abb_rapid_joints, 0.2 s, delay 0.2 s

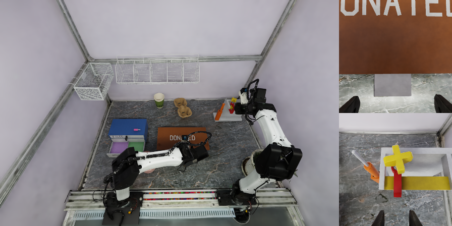R joints -12 94 89 -43 -9 -10, 446 -373 236, 68 1 -74, 2 -100 -1, 28. L joints -70 104 79 -52 -27 -66, 201 -31 105, 47 -3 -88, -2 -100 3, 88. Camera -115 52 888, 63 0 -77, -1 -100 -1
T_ROB_R: MoveAbsJ [-12.0,94.3,88.6,-42.6,-9.2,-10.0], vmax, fine, tool0;
T_ROB_R: g_MoveTo 28.3;
T_ROB_L: MoveAbsJ [-69.9,104.4,79.4,-52.3,-27.0,-65.9], vmax, fine, tool0;
T_ROB_L: g_MoveTo 87.9;

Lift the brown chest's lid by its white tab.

T_ROB_R: MoveAbsJ [-12.1,94.5,88.6,-42.6,-9.2,-10.0], vmax, fine, tool0;
T_ROB_L: MoveAbsJ [-67.9,106.5,80.3,-50.8,-29.0,-63.5], vmax, fine, tool0;
T_ROB_L: g_MoveTo 88.0;
